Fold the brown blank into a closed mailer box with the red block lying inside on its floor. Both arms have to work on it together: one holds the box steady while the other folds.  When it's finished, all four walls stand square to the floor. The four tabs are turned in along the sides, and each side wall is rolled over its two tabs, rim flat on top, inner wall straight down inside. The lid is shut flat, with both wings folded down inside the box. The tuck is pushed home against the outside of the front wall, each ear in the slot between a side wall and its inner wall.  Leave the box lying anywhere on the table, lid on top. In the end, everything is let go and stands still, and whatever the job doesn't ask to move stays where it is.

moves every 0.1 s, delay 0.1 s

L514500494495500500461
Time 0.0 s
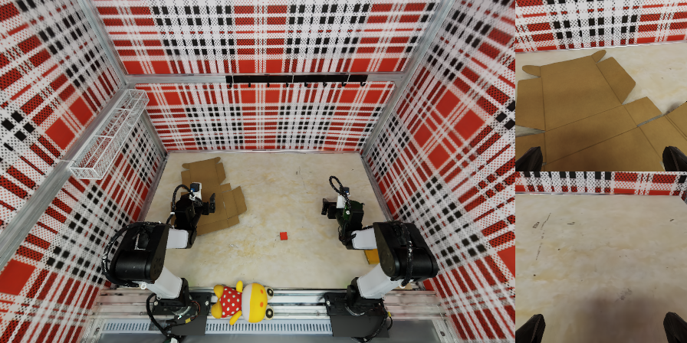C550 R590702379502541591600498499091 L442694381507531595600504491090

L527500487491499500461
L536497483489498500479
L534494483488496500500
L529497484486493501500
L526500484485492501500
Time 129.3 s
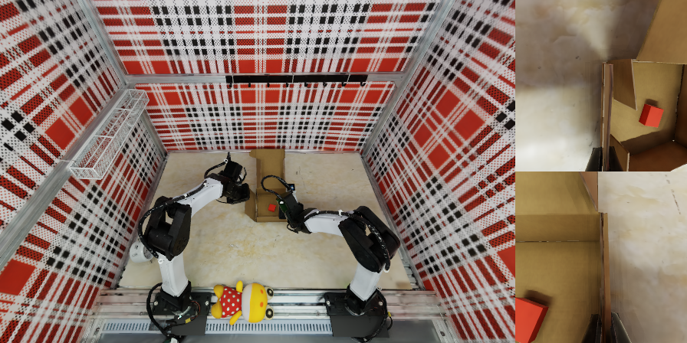C550 R537710375499571571600500501005 L491700377540588527591458503001

R502500501 L502498498
R502500501 L502499499
R502500501 L502499499
R502500501 L502499499
R502500501 L502499499
R502500501 L502499499
R502500501
R502500501
R502500501
R502500501
hold
L501500499500501500538
L501500499500501500538
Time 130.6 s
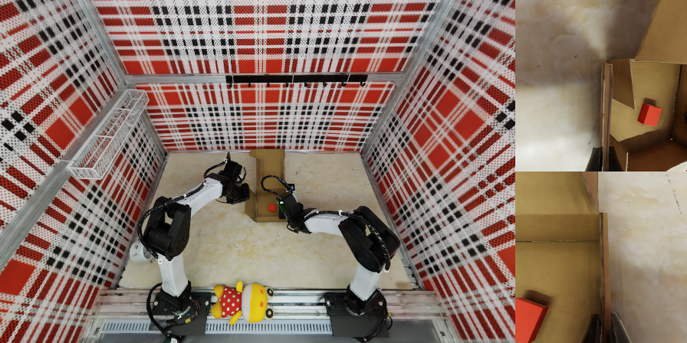C550 R537710375499571571600501501005 L491700376541588525590457502013

L499500503502500501525
L498499509504498502500
L498499510505498502500
L498499509505498502500
L498499509504498502500
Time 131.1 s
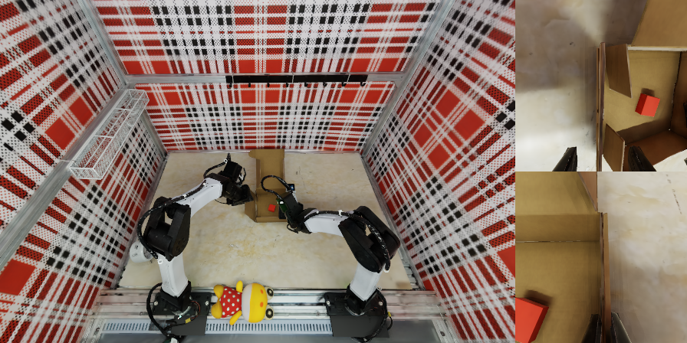C550 R537710375499571571600500501005 L492700375542588523590456502037

L513505506503498496500
L527511502502499491500
L531514500500499489500
L526510497498499495500
L520502499497498500500
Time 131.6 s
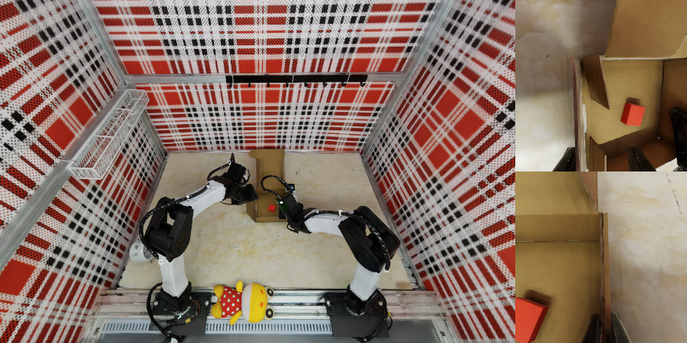C550 R537710375499571571600500501005 L499699377547584529587451499037

L515496499496498504500
L512491501496498506500
L509494499495497507500
L509501496494496507500
L512514494493496508500
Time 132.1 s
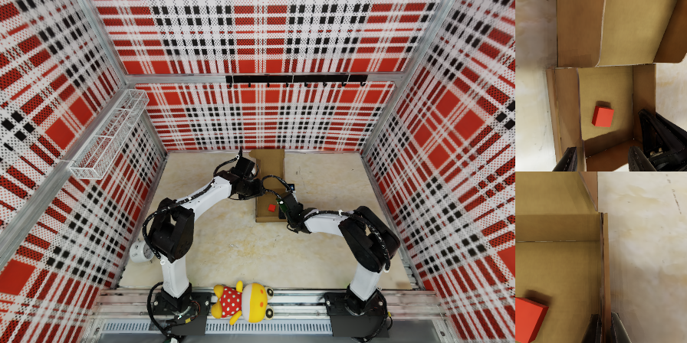C550 R537710375499571570600500501005 L506689378546583532588453496037

L514523494494496508500
L510525496494496507500
L506527498495496506500
L504525501496496505500
L504524502497496504500
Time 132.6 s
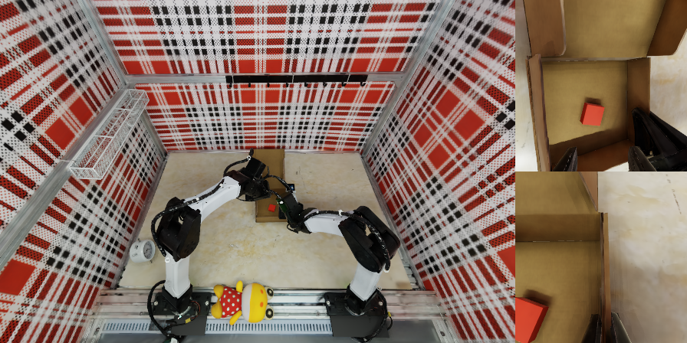C550 R537710375499571570600500501005 L512692376540586531591458498037

L505523502497497503500
L505521503497497502500
L504521504498497502500
L504522504498497502500
L505522503498497502500
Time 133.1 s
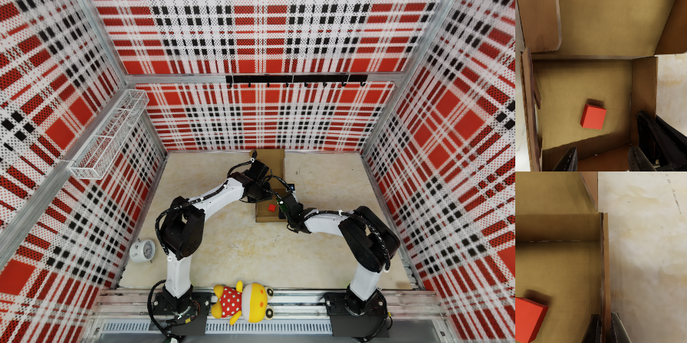C550 R537710375499571570600500501005 L513695376539587532591459499037

L503521502498498502500
L501521502497498502500
L499520502497498502500
L499520501497498502500
L498520501496498502500
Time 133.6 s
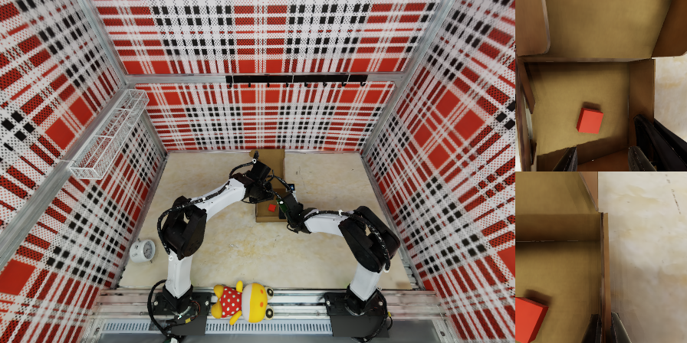C550 R537710375499571571600500501005 L515695377539586533591459498037

L498520500496498502500
L498518499496498502500
L498511499498498501500
L498505499
L498503499
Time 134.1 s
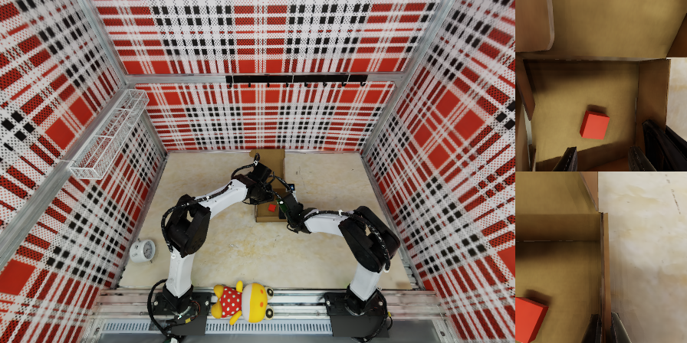C550 R537710375499571571600500501005 L515700377537587531592460501037

L498502499
hold
hold
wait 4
L492479500498501499500
L483458500497502498500
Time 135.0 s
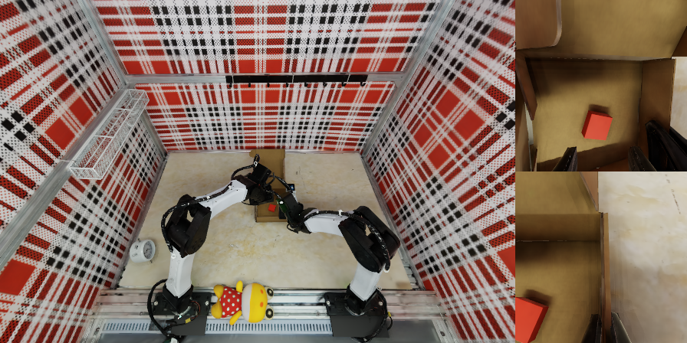C550 R537710375499571571600500501005 L514701376537588530592461502038

L475452499497502497500
L469450501500502495500
L465466497501503494500
L466484494501504493500
L478506492499504493500
